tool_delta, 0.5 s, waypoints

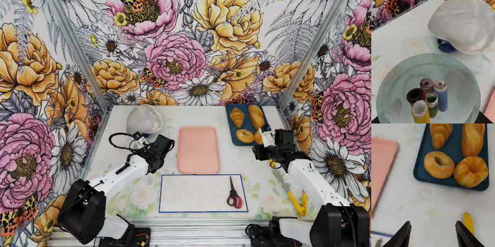R 346 746 472, -11 75 66, 99 0 17, 59. L -190 746 459, -41 65 64, 78 -12 62, 79. Camera 886, -1 76 65, 100 1 0

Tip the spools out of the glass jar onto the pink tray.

R500500500500500500501 L478557477493482498490
